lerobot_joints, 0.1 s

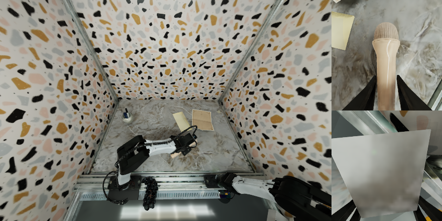R joints -142 103 63 -50 -6 -94, -229 -508 31, 8 -9 -99, -75 -66 0, 87. L joints -65 110 70 -20 -3 -6, 209 -104 51, 27 -42 -87, -84 -54 0, 43. Camera -53 60 794, 64 -2 -77, -1 -100 1
{"right_j1.pos": -142.3, "right_j2.pos": 103.1, "right_j3.pos": 63.2, "right_j4.pos": -50.3, "right_j5.pos": -6.4, "right_j6.pos": -93.5, "right_grip.pos": 93, "left_j1.pos": -64.6, "left_j2.pos": 110.5, "left_j3.pos": 70.3, "left_j4.pos": -20.0, "left_j5.pos": -3.5, "left_j6.pos": -6.1, "left_grip.pos": 45}

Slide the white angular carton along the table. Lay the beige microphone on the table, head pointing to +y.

{"right_j1.pos": -139.0, "right_j2.pos": 94.8, "right_j3.pos": 55.7, "right_j4.pos": -48.4, "right_j5.pos": -6.5, "right_j6.pos": -77.7, "right_grip.pos": 88, "left_j1.pos": -62.4, "left_j2.pos": 104.2, "left_j3.pos": 66.7, "left_j4.pos": -21.9, "left_j5.pos": -10.5, "left_j6.pos": -17.0, "left_grip.pos": 40}
